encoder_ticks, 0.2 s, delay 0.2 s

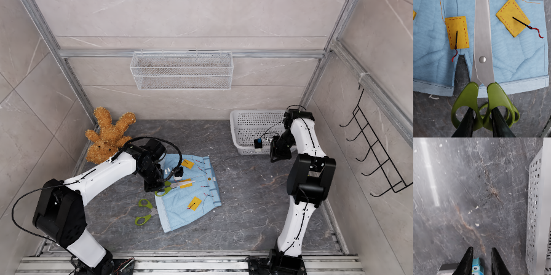R joints -10 120 110 -81 -11 -96, 399 -346 132, 1 20 -98, 100 -9 -1, 23. L joints -27 95 72 -60 9 50, 275 131 107, 3 -18 -98, -98 -20 1, 21. Camera -120 -49 883, 65 -1 -76, -1 -100 1
1930,3415,3298,1124,1923,955,23,1739,3134,2867,1367,2150,2622,21

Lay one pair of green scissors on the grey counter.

1930,3415,3298,1124,1923,955,22,1596,3162,2874,1408,2132,2481,0
